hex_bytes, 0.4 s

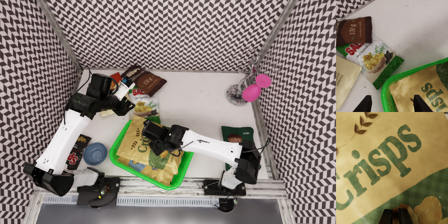R -37 835 303, -28 92 28, 75 3 66, 6. L -160 700 441, 47 75 47, 73 -3 -68, 49. Camera 1000, 1 87 49, 100 -1 0

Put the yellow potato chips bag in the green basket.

6A675EA677E280682EF5E8077FE80180080080072D
